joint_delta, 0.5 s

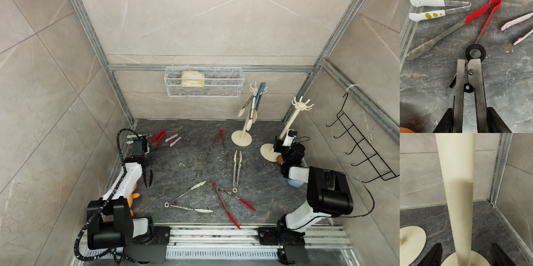R joints -12 95 37 49 -3 0, 452 -397 168, 97 -17 -17, -17 -98 0, 55. L joints 5 75 48 -26 -5 -6, 342 348 127, 59 13 -80, 21 -98 -1, 37. Camera -114 72 885, 64 0 -77, 1 -100 1

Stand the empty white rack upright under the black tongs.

R504525518517505501501 L541461487496543549463
